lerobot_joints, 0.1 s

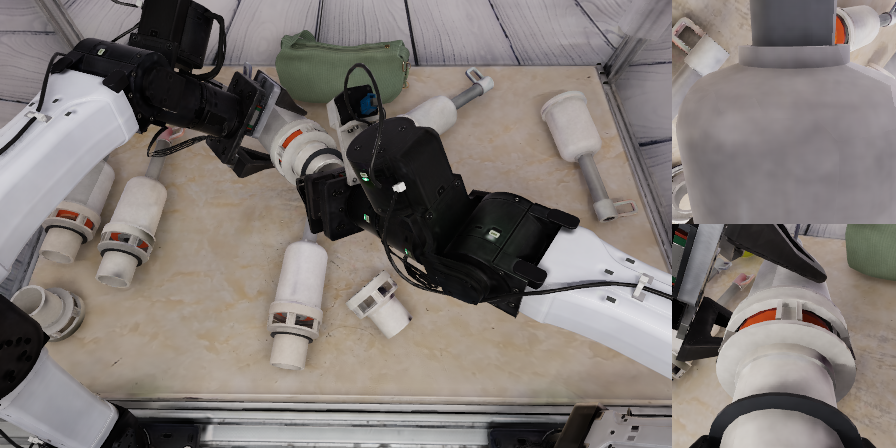R joints 53 83 69 -20 11 25, 297 20 257, 66 52 -54, 46 -85 -25, 63. L joints -17 102 93 -50 34 -70, 391 85 225, 25 -66 -70, 58 -48 66, 72. Camera 5 1 695, 47 2 -88, 1 -100 -1
{"right_j1.pos": 52.6, "right_j2.pos": 82.7, "right_j3.pos": 69.0, "right_j4.pos": -20.0, "right_j5.pos": 11.3, "right_j6.pos": 24.6, "right_grip.pos": 73, "left_j1.pos": -17.1, "left_j2.pos": 101.9, "left_j3.pos": 93.2, "left_j4.pos": -49.6, "left_j5.pos": 34.3, "left_j6.pos": -70.2, "left_grip.pos": 84}

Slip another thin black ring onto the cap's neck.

{"right_j1.pos": 53.0, "right_j2.pos": 83.7, "right_j3.pos": 63.8, "right_j4.pos": -5.2, "right_j5.pos": 15.3, "right_j6.pos": 22.7, "right_grip.pos": 55, "left_j1.pos": -17.3, "left_j2.pos": 101.9, "left_j3.pos": 93.2, "left_j4.pos": -49.8, "left_j5.pos": 34.4, "left_j6.pos": -70.2, "left_grip.pos": 63}
